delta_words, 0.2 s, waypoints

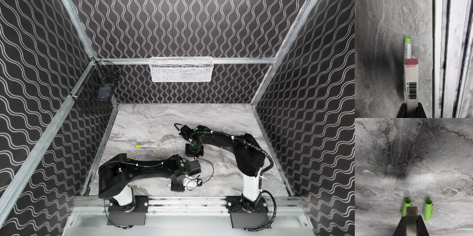R 87 835 381, -3 100 -2, 99 3 -10, 11. L 0 829 216, 0 100 -3, -9 -3 -100, 11. Camera 899, 0 77 63, 100 1 0

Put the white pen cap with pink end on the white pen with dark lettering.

R right 51 up 52 near 15 tipnear 3 ccw 1 tipleft 20 close 11 L right 18 up 7 away 44 tipnear 8 ccw 22 tipright 8 close 11
